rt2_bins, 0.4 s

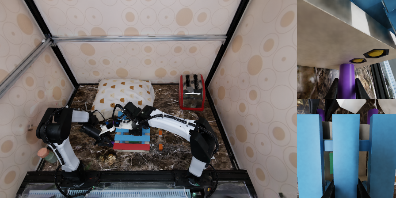R 225 28 148, 21 32 -92, 98 -4 21, 32. L 183 159 55, -33 -80 -50, -86 4 51, 25. Camera -151 -56 866, 64 -1 -76, -1 -100 0

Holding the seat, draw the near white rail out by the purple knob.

0 128 123 125 123 130 126 181 127 148 127 130 126 124 201
